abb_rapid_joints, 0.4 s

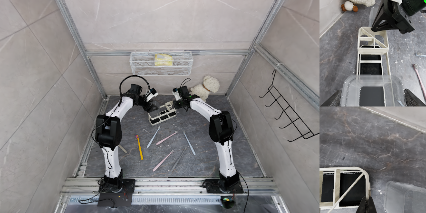R joints 24 128 109 -33 -1 -1, 534 -67 117, 55 26 -79, 42 -91 0, 4. L joints -11 115 97 -37 41 39, 471 100 186, 30 -73 -61, -90 -42 6, 73. Camera -135 56 877, 65 1 -76, 0 -100 -1
T_ROB_R: MoveAbsJ [24.1,128.2,108.5,-32.6,-0.8,-0.9], vmax, fine, tool0;
T_ROB_R: g_MoveTo 3.5;
T_ROB_L: MoveAbsJ [-11.1,115.0,97.2,-37.4,41.1,38.8], vmax, fine, tool0;
T_ROB_L: g_MoveTo 73.3;

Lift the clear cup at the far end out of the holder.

T_ROB_R: MoveAbsJ [24.0,128.0,108.2,-33.3,-0.8,-1.0], vmax, fine, tool0;
T_ROB_R: g_MoveTo 0.0;
T_ROB_L: MoveAbsJ [-11.5,112.4,104.2,-43.8,41.0,39.8], vmax, fine, tool0;
T_ROB_L: g_MoveTo 32.6;
